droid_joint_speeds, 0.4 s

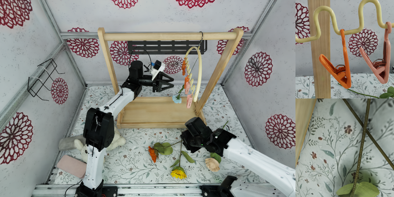R joints 39 69 48 -43 1 101, 226 -129 119, 39 27 -88, -79 -40 -46, 30. L joints -23 126 111 16 73 -2, 435 -63 330, -13 -99 0, -99 13 2, 42. Camera -59 59 798, 64 -1 -77, -1 -100 0

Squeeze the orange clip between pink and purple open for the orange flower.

[0.00, -0.01, -0.01, 0.02, -0.01, 0.00, 0.68, 0.00, 0.00, 0.00, 0.00, 0.00, 0.00, 0.53]
